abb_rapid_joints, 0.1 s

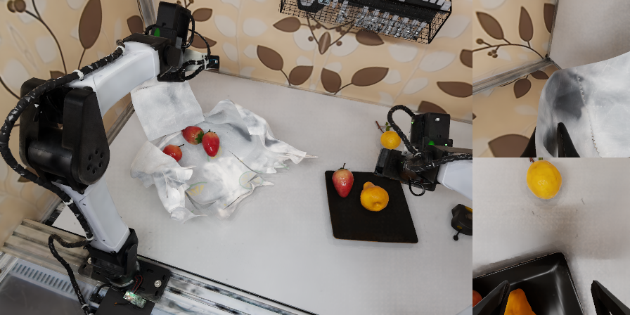R joints 9 99 63 -22 8 11, 417 -255 79, 54 -5 -84, -7 -100 2, 83. L joints 0 97 83 -28 -24 80, 475 369 227, 68 41 -61, -61 -15 -78, 13. Camera -117 3 710, 57 18 -80, 30 -95 0
T_ROB_R: MoveAbsJ [9.5,98.8,63.4,-22.3,8.3,10.9], vmax, fine, tool0;
T_ROB_R: g_MoveTo 82.5;
T_ROB_L: MoveAbsJ [0.0,97.1,83.3,-28.0,-24.2,80.1], vmax, fine, tool0;
T_ROB_L: g_MoveTo 12.7;

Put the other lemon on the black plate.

T_ROB_R: MoveAbsJ [4.6,107.2,75.3,-20.0,-2.6,-3.4], vmax, fine, tool0;
T_ROB_R: g_MoveTo 88.1;
T_ROB_L: g_MoveTo 6.0;
